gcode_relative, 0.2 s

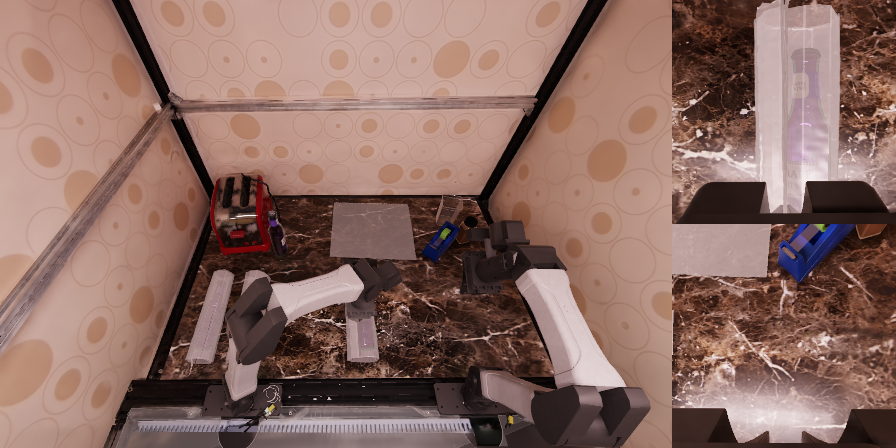R 217 -294 181, 39 10 -92, 2 -100 -10, 28. L 186 -5 75, 25 2 -97, 1 -100 -2, 3. Camera -125 62 876, 64 -1 -77, -1 -100 0

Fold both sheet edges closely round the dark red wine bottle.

T1 G91 G1 X8.5 Y23.8 Z-13.8 A5.1 B1.3 C0.3 S27.4
T2 G91 G1 X0.0 Y0.0 Z0.0 A0.0 B0.0 C0.0 S0.0
